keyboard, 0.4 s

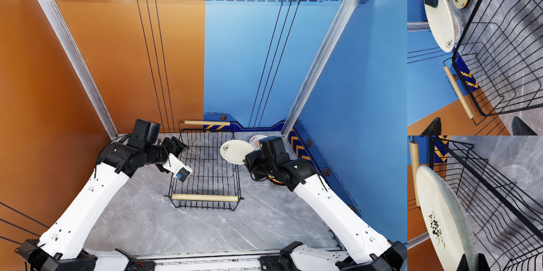R 185 581 424, -31 71 64, 30 71 -64, 7. L -73 507 399, 59 64 49, -50 77 -40, 66. Camera 852, 1 71 70, 100 -1 0

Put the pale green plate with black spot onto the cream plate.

R> d96 f39 w10 k1 e20 l1 x7 L> a9 r4 s7 z4
